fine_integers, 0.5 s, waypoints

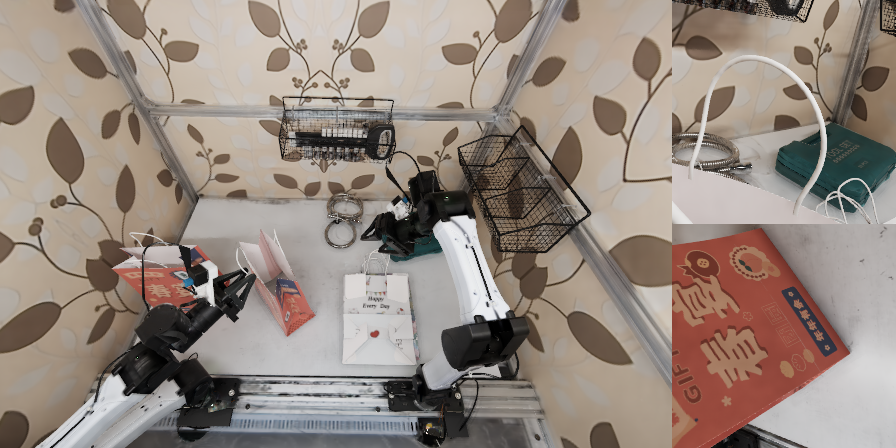R 299 -156 305, 16 64 -76, -12 -75 -65, 61. L 196 150 310, 79 -62 4, -61 -77 20, 27. Camera -118 -60 891, 63 0 -77, 1 -100 0
29853,-15648,30458,-24225,2193,-1399,6084,19571,15012,31042,17908,-4256,17367,2701

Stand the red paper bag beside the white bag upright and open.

29875,-15563,30429,-24178,2135,-1397,6108,17549,16787,30042,18299,-4502,17092,2758
